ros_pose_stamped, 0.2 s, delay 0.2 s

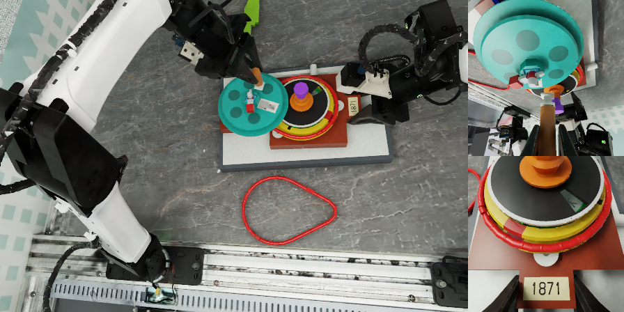R 318 -85 50, -3 71 -71, 100 3 -1, 50. L 321 98 187, -9 -46 -88, 93 -36 9, 15. Camera -1 3 712, 31 21 -93, 7 -98 -20
right_pose: {position: {x: 0.3177, y: -0.0853, z: 0.0501}, orientation: {x: -0.645, y: -0.662, z: -0.263, w: 0.277}}
right_gripper: {position: 0.0498}
left_pose: {position: {x: 0.3210, y: 0.0977, z: 0.1870}, orientation: {x: 0.807, y: 0.538, z: -0.172, w: 0.171}}
left_gripper: {position: 0.0149}

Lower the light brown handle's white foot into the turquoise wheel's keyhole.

right_pose: {position: {x: 0.3175, y: -0.0853, z: 0.0502}, orientation: {x: -0.646, y: -0.661, z: -0.263, w: 0.277}}
right_gripper: {position: 0.0092}
left_pose: {position: {x: 0.3066, y: 0.0921, z: 0.1682}, orientation: {x: 0.792, y: 0.552, z: -0.216, w: 0.145}}
left_gripper: {position: 0.0000}
